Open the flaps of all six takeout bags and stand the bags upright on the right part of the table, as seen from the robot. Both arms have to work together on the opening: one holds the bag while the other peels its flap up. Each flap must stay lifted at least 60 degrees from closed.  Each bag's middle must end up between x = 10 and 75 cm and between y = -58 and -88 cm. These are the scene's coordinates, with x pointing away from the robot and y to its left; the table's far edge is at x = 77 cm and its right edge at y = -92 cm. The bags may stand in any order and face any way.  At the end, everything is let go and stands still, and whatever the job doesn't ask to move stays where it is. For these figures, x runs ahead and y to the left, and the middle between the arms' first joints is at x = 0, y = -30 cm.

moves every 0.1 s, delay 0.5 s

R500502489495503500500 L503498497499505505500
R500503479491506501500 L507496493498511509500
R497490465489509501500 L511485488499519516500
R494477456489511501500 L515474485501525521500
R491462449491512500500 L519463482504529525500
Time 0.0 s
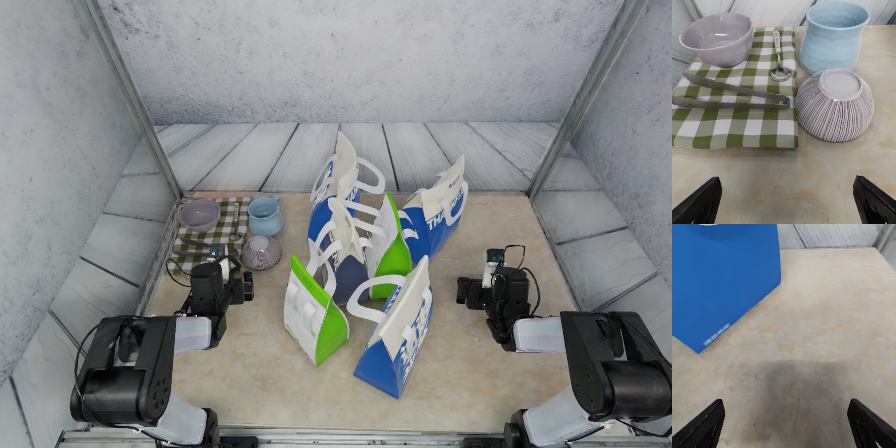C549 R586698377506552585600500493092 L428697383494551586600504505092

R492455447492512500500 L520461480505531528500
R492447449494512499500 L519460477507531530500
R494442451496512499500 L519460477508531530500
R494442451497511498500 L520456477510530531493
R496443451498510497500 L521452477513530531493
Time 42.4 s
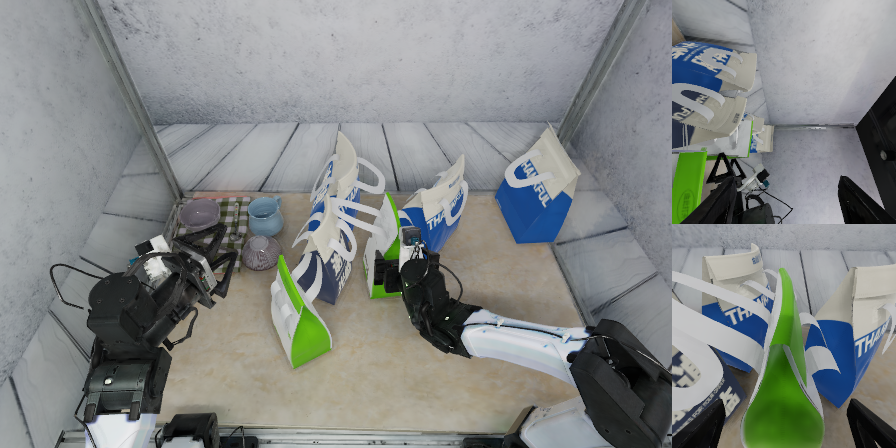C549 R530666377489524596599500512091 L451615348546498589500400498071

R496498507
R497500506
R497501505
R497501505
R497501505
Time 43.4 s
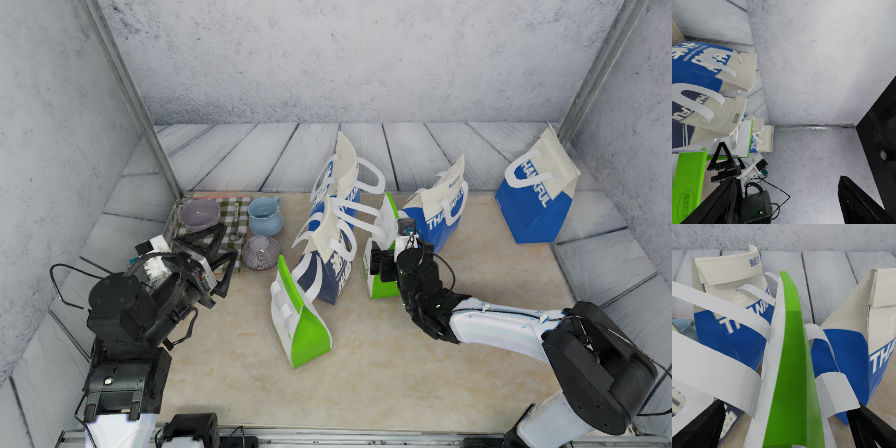C549 R529665382489522597599501511091 L451615348546498589500400498071

hold
R500501500500500499479
R500501500500500499479
R500500500500500500460
R501500500500500500460
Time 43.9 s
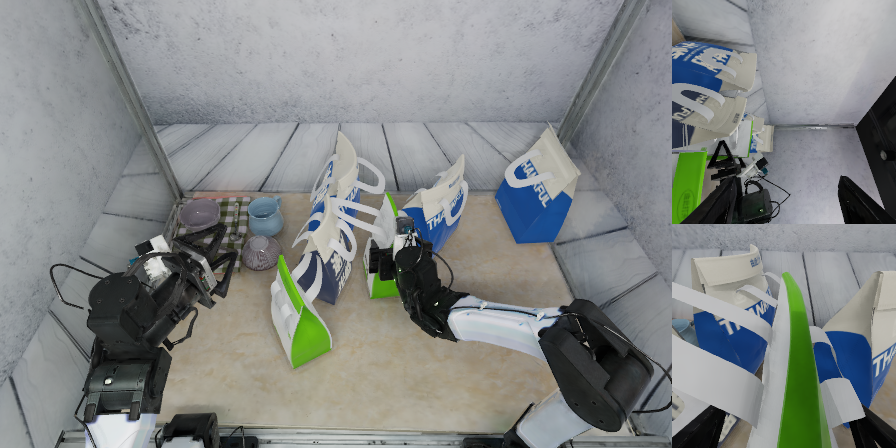C549 R528665383489522597599500512091 L451615348546498589500400498071

R501500499500500500460
R500499499500500500460
R501499499500500500460
R501499500
R501499498498500499490 L502500499500502500500
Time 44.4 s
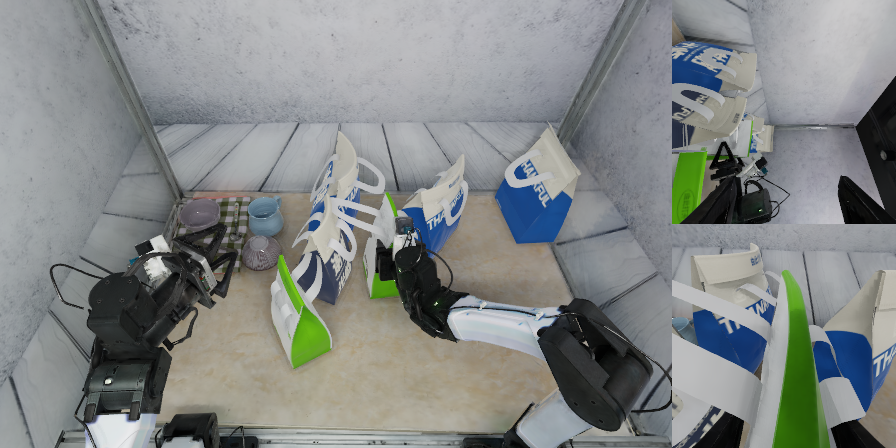C549 R528666383489522597599500512062 L451615348546498589500400498071

R502498497496499497490 L504500498500503501500
R498487494495496496490 L520499497499513502500
R494476491494492496490 L536498496498523504500
R490463474495477497490 L549494497497531505500
R486452459496464500490 L554487495499534506500
R490450440498452503490 L548484493501530505500
R491454427498445504490 L540485492502526504500
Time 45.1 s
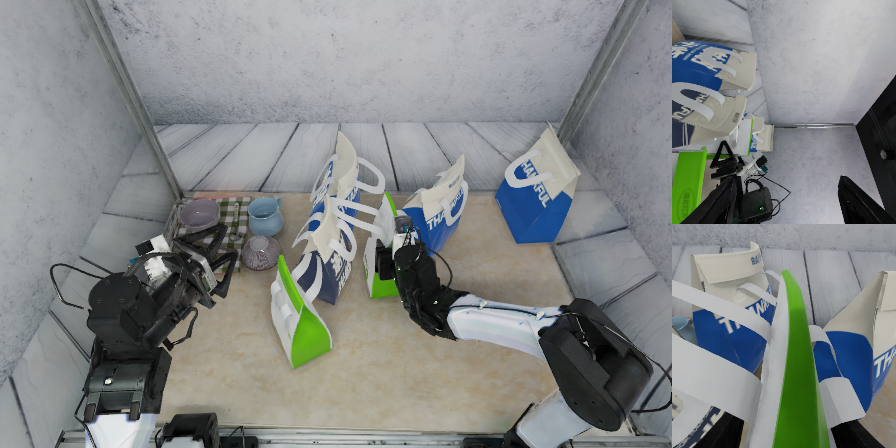C549 R528665383488524596599498512062 L451616348548499588500400498071

R493468422499442503490 L532487492503522503500
R493481421499440501490 L529487492503520503500
R494496427499440500490 L530487492503521503500
R496502431500440501490 L531486491504522502500
R496507435502442503490 L534489491504524502500
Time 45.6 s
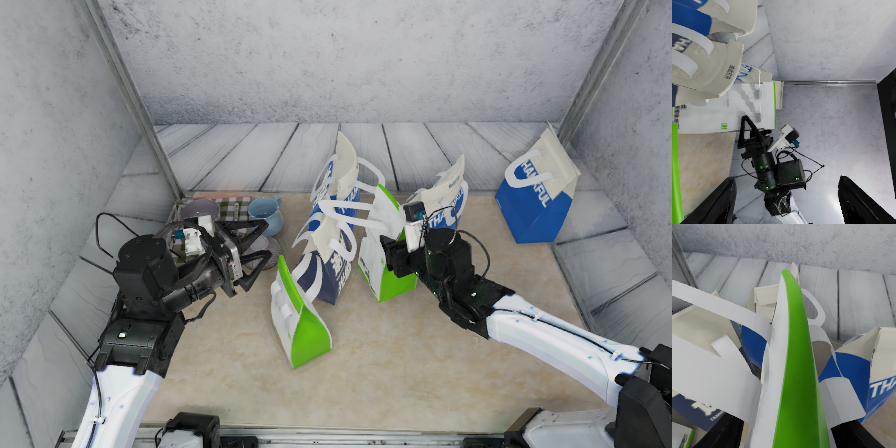C549 R529643371454524585588501547062 L470617350576508564506400505071

R497511437504444505490 L536491491503525502500
R495518441503449505490 L538492491504526502500
R495521443501454505490 L538494491504527501500
R494517449501461505490 L535499488505527500500
R494513454500466505490 L533502486505526499500
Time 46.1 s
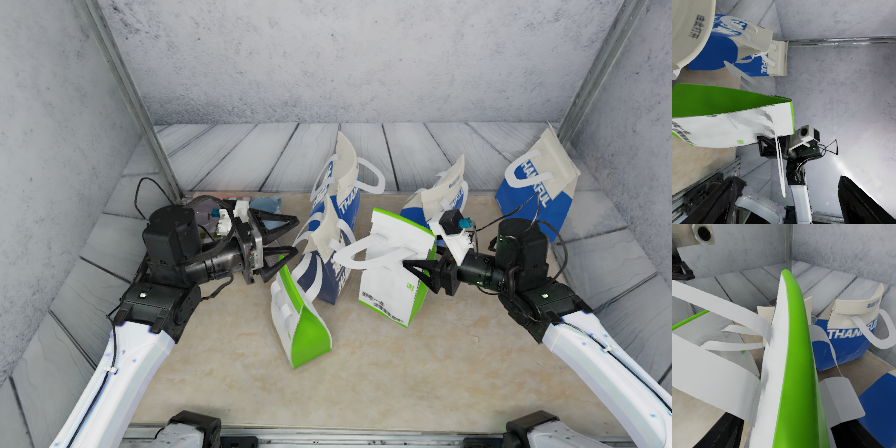C549 R534639354413524543545501589062 L482617351589512543511401504071

R493509463498473505490 L538512481504530498500
R492505470497478505490 L544519479504534497500
R493500478495486505490 L543525480502532496500
R495495486494493505490 L537526483501527496500
R497492489494498504490 L524516486501519496500
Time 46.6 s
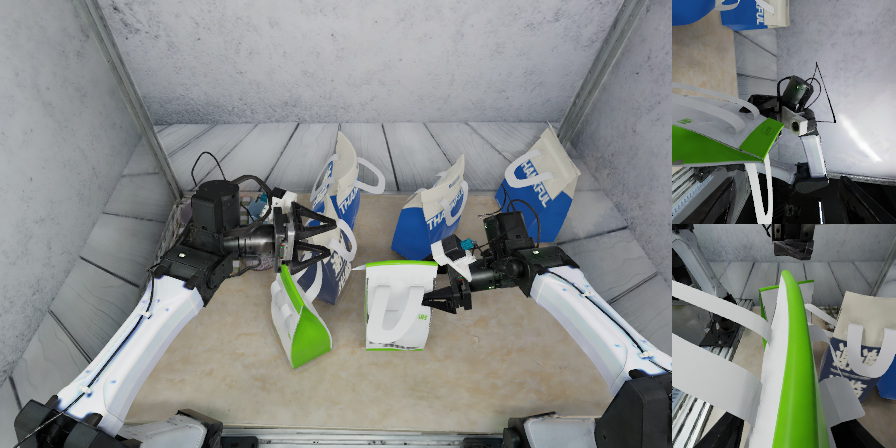C549 R532649344403525495494497600062 L498620349598514513515401500071

R497491491493499504490 L517509490501514497500
R497491491492499504490 L508500494501509497500
R497491491492499504490 L504494496502506497500
R497491491492500504490 L501490496502504497500
R496492492492500503490 L501489496502503497500
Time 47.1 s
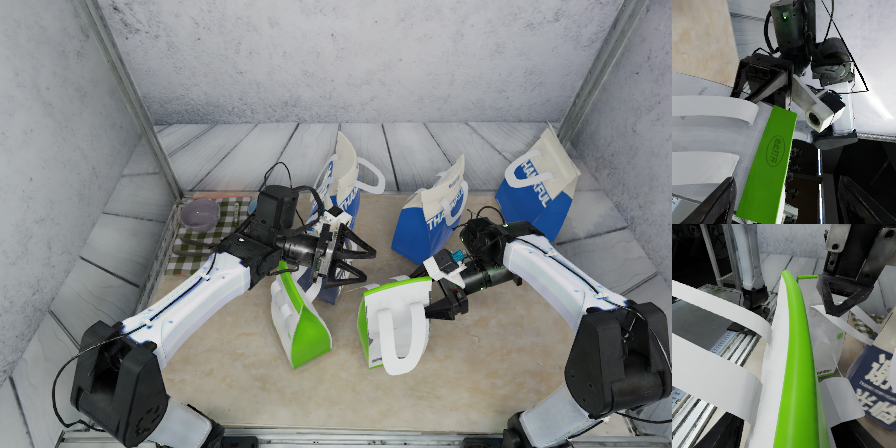C549 R530653340406526478476495597062 L514634343597514479515401500071

R497493493492500503490 L501489496501503498500
R498495494493500502490 L501490496501503498500
R500497496495501501490 L501491496501503498500
L500495497
L500499498
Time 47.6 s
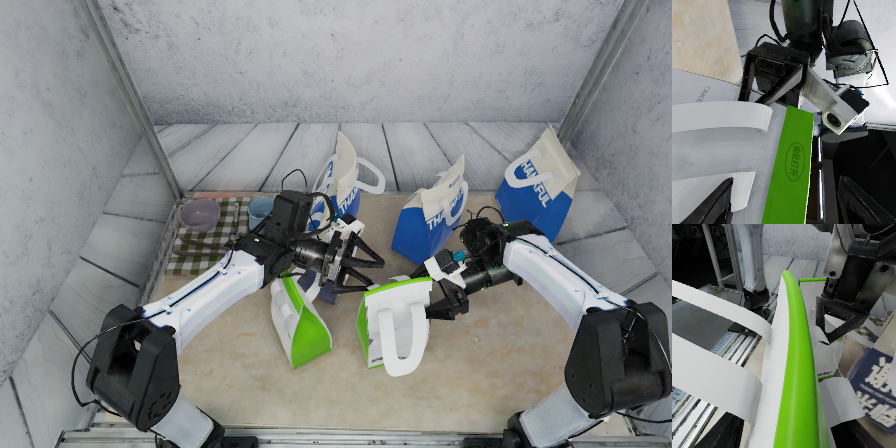C549 R530652340406524477476495597062 L516637343596514474514401499071

R500502499
R500502499
hold
hold
hold
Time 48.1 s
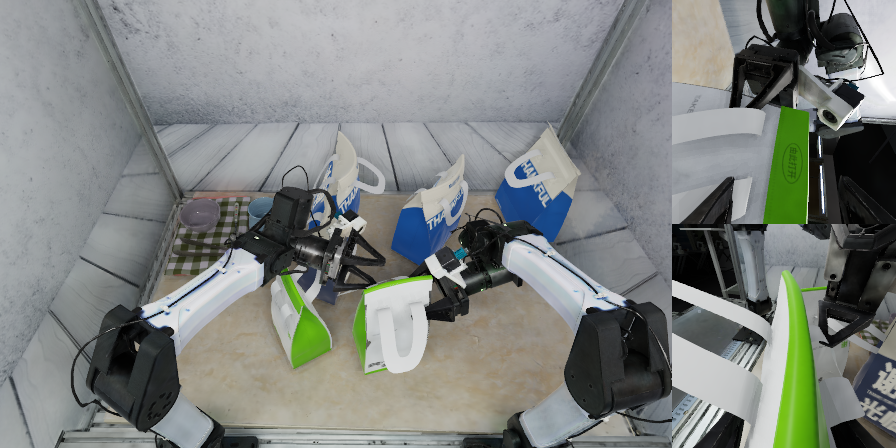C549 R529651338405521477476500597062 L516634342595512472511401497071

hold
hold
hold
hold
hold
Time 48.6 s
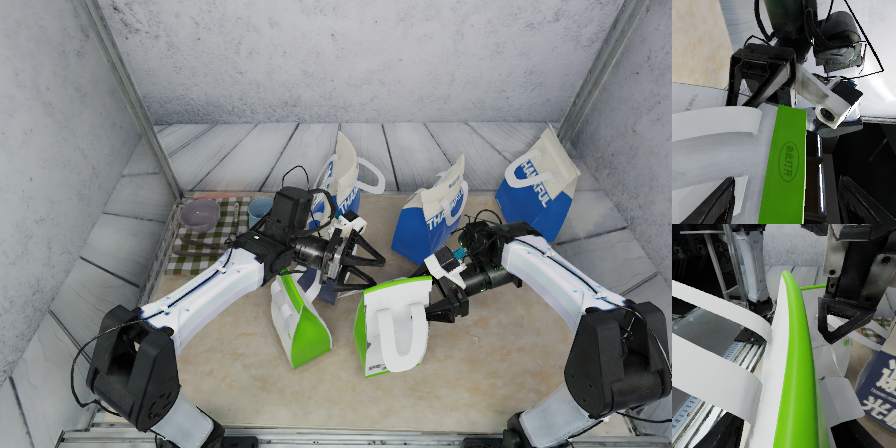C549 R529651338405521476476502597062 L516634341595512472512401498071

hold
L501498494500501500500
L503494488500502500500
L504494482
L503493478
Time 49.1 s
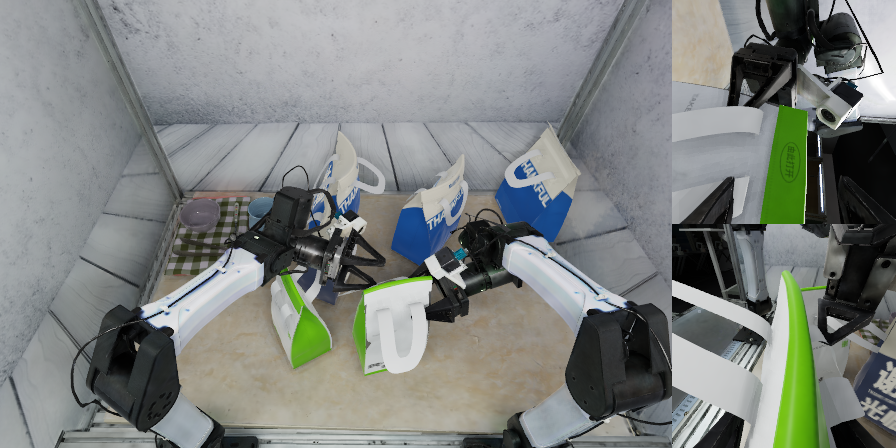C549 R529651338405521477476500597062 L516634341595512471512401498071

L500490482
L498488487
L499485489
R501500502 L499483491
L499475493
L498468494
R501503501 L497462497
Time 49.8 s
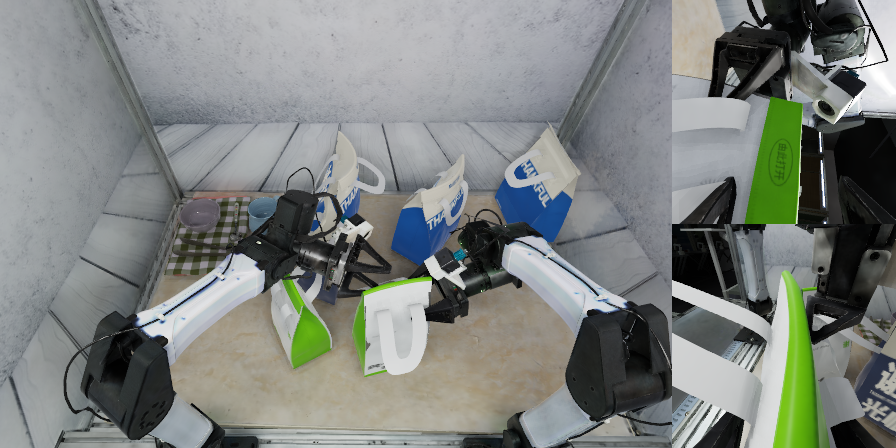C549 R529651338405521476476501597062 L518631336595512470511401495071

R502507501500499496490 L496461499
R502509501500499495490 L494461500498503499500
R502507502499500496490 L492463500498503499500
R501502502 L493472504497502500500
R501502501 L492477507497501500500
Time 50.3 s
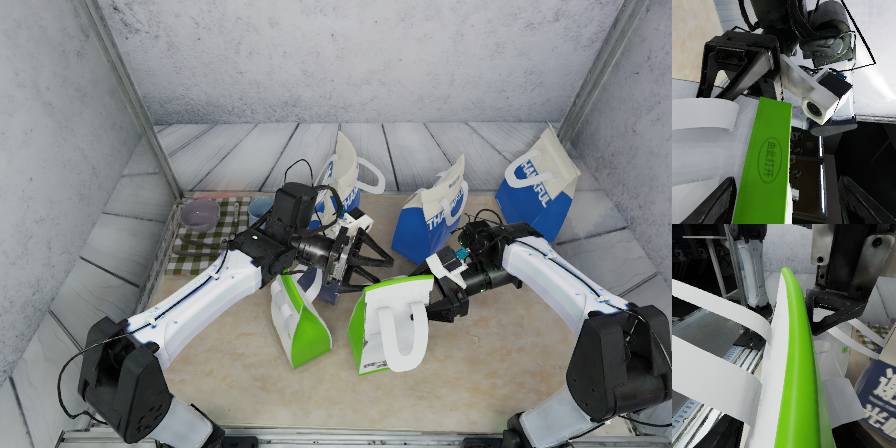C549 R528649337404517477476499597061 L519625337595514473513401496071

R501505499 L488475515
R501505499499499498490 L485474522501501497500
R501506498499499497490 L487480516502502497500
R499497499 L491496506
R498492499499500504490 L495507498495502501500
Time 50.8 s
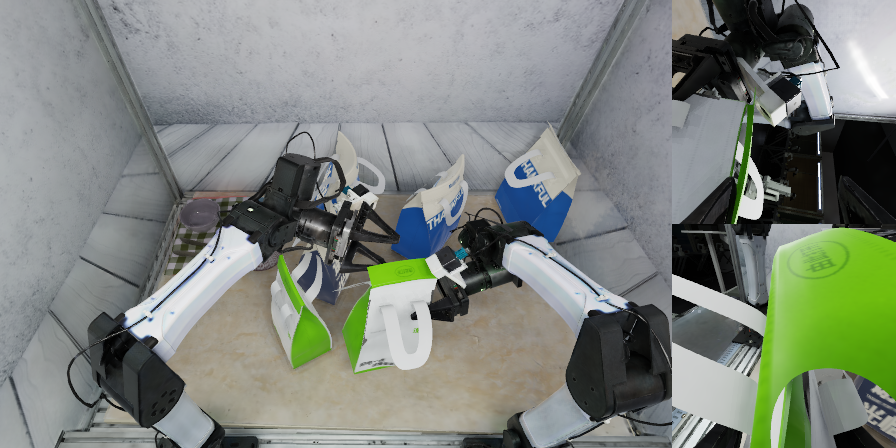C549 R529649338404518477476499597061 L519614340594514470514401499071

R498492499500500505490 L496506497496501501500
R498492499500500505490 L497504499
R498492500501501505490 L497504499
R498493501500501504490 L497504500
R498495501500501503490 L497503500
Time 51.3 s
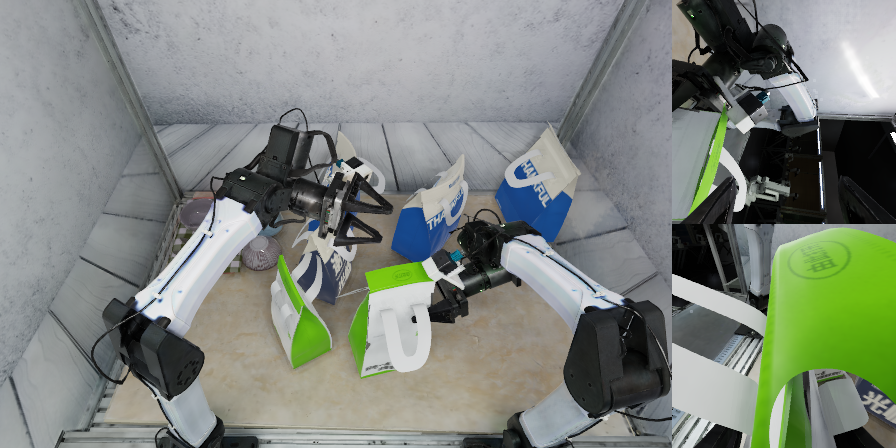C549 R530653338406525475475502597061 L516606345595512470511401495071

R499497501 L498501500
R499498501
L499498499
L499497499
L499497499
